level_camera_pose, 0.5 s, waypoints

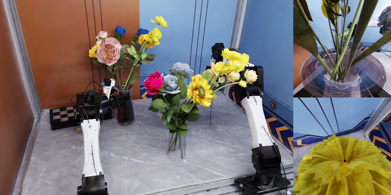R 372 555 1239, -2 81 59, 100 6 -4, 2. L -107 561 1064, 88 -14 45, 45 -1 -89, 69. Camera 721, 0 48 88, 100 0 0
R593639560498581559600506496002 L473640516588486545545499411069

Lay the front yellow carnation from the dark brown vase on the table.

R615653545543586527590456498000 L473642516588487545545498411055
